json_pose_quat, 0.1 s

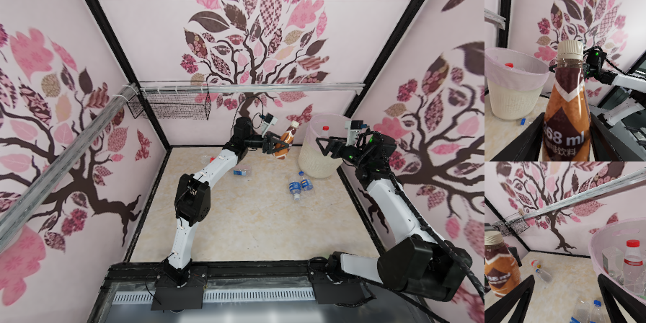R 424 -296 355, 87 46 -15, 40 -86 -32, 88. L 415 -121 350, -12 -99 0, -91 11 41, 56. Camera -55 59 799, 64 -1 -77, -2 -100 0
{"right": {"position": [0.424, -0.296, 0.355], "rotation": [0.258, -0.756, -0.060, -0.599], "gripper": 0.088}, "left": {"position": [0.415, -0.121, 0.350], "rotation": [0.616, 0.569, -0.419, 0.349], "gripper": 0.056}}

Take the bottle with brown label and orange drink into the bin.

{"right": {"position": [0.374, -0.236, 0.364], "rotation": [0.399, -0.682, -0.160, -0.592], "gripper": 0.089}, "left": {"rotation": [0.615, 0.569, -0.419, 0.350], "gripper": 0.040}}
